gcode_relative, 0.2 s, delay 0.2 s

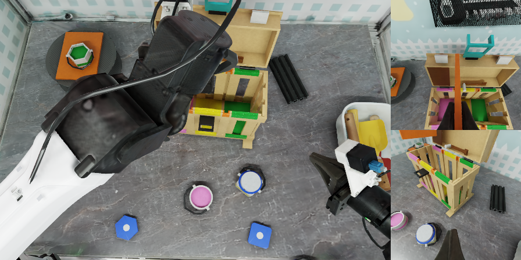R 250 -226 209, 72 57 -40, 62 -78 2, 0. L 395 27 358, 85 -8 -52, -7 -100 4, 6. Camera 122 1 729, 33 2 -94, 3 -100 -1

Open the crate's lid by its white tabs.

T1 G91 G1 X-0.9 Y1.6 Z-1.2 A0.1 B0.3 C0.5 S0.0
T2 G91 G1 X4.3 Y0.3 Z-5.9 A0.2 B0.2 C0.0 S0.0
